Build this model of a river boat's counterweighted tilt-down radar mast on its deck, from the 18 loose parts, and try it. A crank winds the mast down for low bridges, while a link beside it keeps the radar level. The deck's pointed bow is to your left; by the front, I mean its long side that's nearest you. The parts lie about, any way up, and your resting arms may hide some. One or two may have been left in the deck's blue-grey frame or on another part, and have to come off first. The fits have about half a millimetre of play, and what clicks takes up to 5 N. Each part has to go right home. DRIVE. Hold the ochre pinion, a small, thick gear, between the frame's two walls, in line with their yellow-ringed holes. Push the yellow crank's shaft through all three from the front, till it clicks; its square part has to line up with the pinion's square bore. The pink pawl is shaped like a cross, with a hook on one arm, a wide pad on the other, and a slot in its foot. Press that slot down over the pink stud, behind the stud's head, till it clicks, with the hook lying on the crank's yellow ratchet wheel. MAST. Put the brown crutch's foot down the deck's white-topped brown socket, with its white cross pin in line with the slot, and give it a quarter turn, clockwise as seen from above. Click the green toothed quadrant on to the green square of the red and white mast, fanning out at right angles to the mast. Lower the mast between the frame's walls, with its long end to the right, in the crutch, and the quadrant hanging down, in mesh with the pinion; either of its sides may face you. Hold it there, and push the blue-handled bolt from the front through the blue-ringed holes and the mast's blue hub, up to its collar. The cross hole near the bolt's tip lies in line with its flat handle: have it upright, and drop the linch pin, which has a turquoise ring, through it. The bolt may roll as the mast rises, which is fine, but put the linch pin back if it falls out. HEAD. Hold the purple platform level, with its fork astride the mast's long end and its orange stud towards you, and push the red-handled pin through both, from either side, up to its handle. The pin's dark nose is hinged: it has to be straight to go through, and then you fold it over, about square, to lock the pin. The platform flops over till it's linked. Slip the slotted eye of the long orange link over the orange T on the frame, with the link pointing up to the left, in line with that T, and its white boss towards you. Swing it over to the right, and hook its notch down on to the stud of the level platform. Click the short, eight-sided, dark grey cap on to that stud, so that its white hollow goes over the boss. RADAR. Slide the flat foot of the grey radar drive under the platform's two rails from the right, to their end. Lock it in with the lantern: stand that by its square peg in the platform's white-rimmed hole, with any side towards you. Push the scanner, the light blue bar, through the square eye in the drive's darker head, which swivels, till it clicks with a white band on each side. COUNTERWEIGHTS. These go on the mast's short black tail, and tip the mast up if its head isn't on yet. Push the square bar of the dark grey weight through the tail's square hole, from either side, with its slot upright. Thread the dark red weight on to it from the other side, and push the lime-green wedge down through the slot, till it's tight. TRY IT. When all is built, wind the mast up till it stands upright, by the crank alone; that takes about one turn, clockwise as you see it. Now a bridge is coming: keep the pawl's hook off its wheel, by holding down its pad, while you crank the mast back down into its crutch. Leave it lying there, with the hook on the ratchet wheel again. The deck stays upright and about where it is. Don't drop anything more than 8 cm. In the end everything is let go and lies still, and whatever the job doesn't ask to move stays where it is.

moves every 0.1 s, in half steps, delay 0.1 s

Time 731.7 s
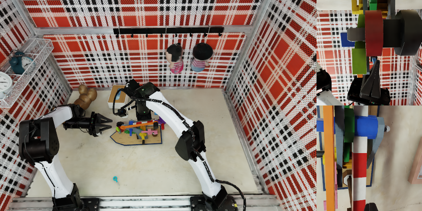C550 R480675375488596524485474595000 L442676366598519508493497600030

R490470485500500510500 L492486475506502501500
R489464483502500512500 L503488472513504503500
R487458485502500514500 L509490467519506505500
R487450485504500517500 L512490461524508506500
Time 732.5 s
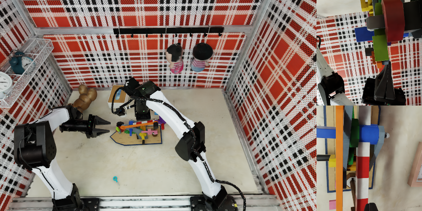C550 R478672373483596523485474596000 L442674359597522506497483599038

R489426481508500522500 L517502468525510508500
R489426481508500522500 L516504469525510508500
R489430481506500523500 L516506469523512509500
R487432482505500522500 L516506466523512509500
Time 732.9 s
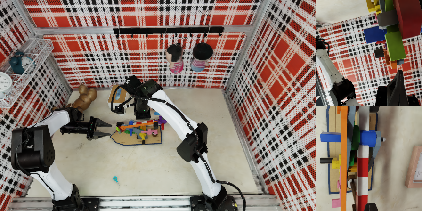C550 R477667371478595524486473595000 L445675355597525504503474597038

R487430482506500523500 L516506466523512509500
R487430482506500523500 L514508467523510509500
R491432479505500522500 L514508467522512511500
R489432478505500522500 L514510470522512511500
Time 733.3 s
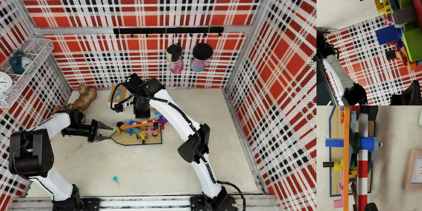C550 R476663370473593524487472595000 L447676350596529501509467594038

R488430479507500520500 L514512470522512511500
R489430478507500520500 L513514466522512511500
R491428476506500523500 L513514466520512512500
R492432475505500522500 L513514466520514512500
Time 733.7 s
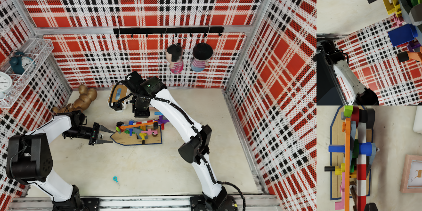C550 R474658369468591525488470595000 L449678346594534498516461591038

R495430475505500522500 L512516467520514512500
R494432477505500522500 L512520467519514513500
R492432475504500523500 L510522465519514513500
R494428474505500525500 L512522467518514516500
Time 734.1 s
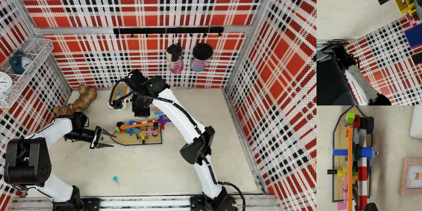C550 R474655367464590525489469595000 L450680342592539494524457587038

R493424472505498525500 L510522468518514516500
R494424471505498525500 L509524470517514517500
R493428472505498525500 L506526469516514516500
R494430471504498523500 L504528471514514517500
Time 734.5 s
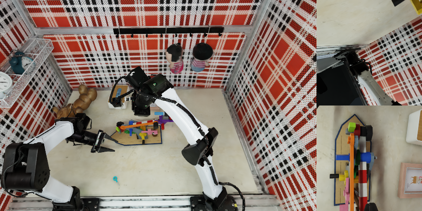C550 R473650366459588525490468594000 L452683338589546491532455583038

R494430471505498522500 L503528469514514517500
R494430471505498522500 L503526469514514517500
R496430470504498523500 L503528469513514518500
R499426470505498525500 L501528470511514519500
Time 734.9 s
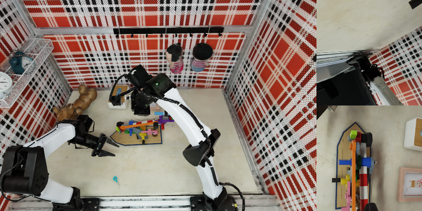C550 R472645363454585525491468594000 L453687333583554486542455579038

R499424470505500525500 L500530472509516521500
R499424470505500525500 L497532471509514521500
R497428471505498525500 L494532471508514522500
R496428470505498525500 L493532470508514522500
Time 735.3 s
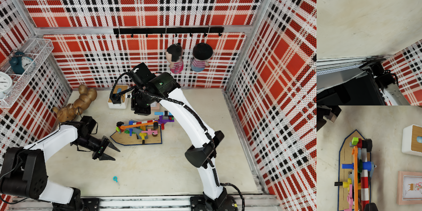C550 R473641361449583525492467594000 L453690329577561482550458575038

R499426470505498525500 L493532472508514525500
R499424470505498525500 L490532472506514526500
R499424470506496526500 L487532472505512527500
R502424467503496526500 L485532473503512529500
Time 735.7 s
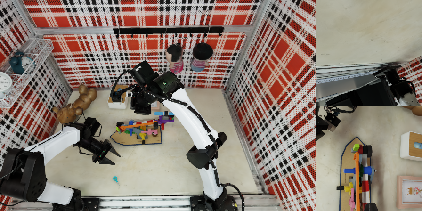C550 R472636359444579524493466594000 L453694325569569478561463570038

R503428466503496526500 L481534471501512530500
R503430469502498524500 L480534470501510533500
R503430469502498524500 L477534469500510534500
R503430472502498524500 L474532469499510537500
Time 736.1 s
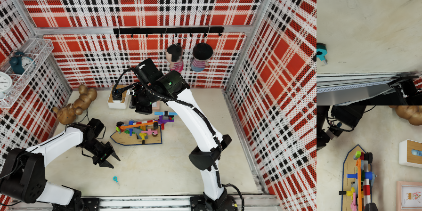C550 R472631356439576523494466594000 L452698322557578474570470565038

R503430469502496524500 L471530472499510540500
R506428466505496525500 L467530473500508541500
R509428467502496524500 L465526477499508543500
R509428467502498524500 L463524481499506543500
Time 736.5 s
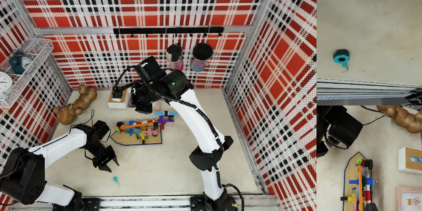C550 R472626354434572522495466594000 L449702319541586471578483560038

R507430468500498526500 L467520486499504537500
R509436467498496525500 L471514490500502531500
R510434465496496527500 L478508495501500523500
R509434464496496527500 L485504497500498516500
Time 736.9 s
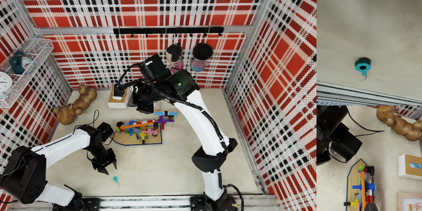C550 R472621350429568520495467594000 L446705317527591469582495557038

R507440471493496526500 L490504498500498510500
R508444478492498525500 L492502496501498507500
R505456493491500523500 L495502497
R504464505489504522500 L495502497
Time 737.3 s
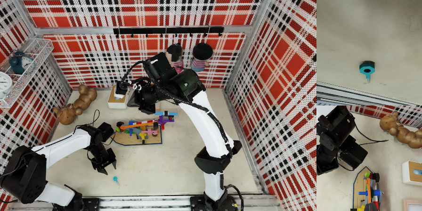C550 R473617347424563516496472596000 L445705317523592470582498557038

R503472513488504520500 L495500497
R501478517488506517500 L495500497
R500482518492504515500 L497500497
R494492521492504512500
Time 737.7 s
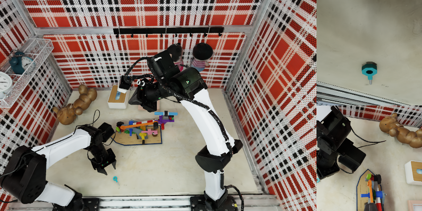C550 R474616350422561514500477597000 L444705317522593470582499558038

R492500525492504509500
R491508530492506506500
R493512532494506505500
R493512532494506505500
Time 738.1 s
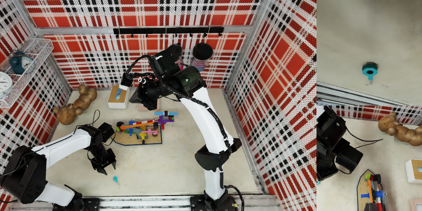C550 R475618353422562514503481598000 L444705317522593470582499558038

R493510532494506505500
R491508533494506505500
R491508533494506505500
R494504531495506507500
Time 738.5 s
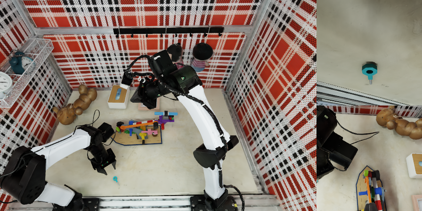C550 R474622357424563514506485599000 L444705317522593470582499558038

R498500525495506507500
R498500525495506507500
R495498519495504507500
R495494512498502507500
